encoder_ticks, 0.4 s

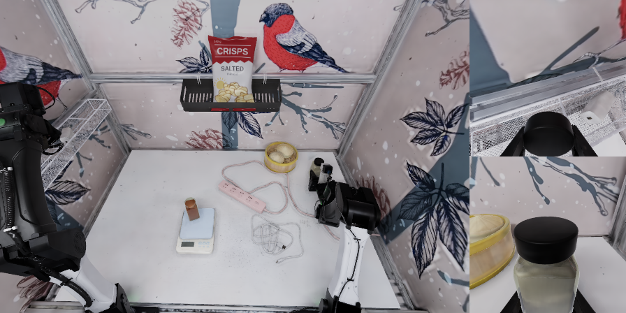R joints -14 139 62 74 -14 -1, 560 -401 43, 100 1 -7, 1 -100 -1, 43. L joints 23 101 135 -77 -30 -38, 336 536 410, 38 71 -59, 92 -36 17, 42. Camera -88 -37 802, 70 2 -71, 2 -100 -1
1890,3633,2753,2887,1891,2038,43,2310,3197,3588,1171,1709,1619,42

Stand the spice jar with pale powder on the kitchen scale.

1887,3550,2730,2825,1882,2037,0,2310,3197,3588,1171,1709,1619,0
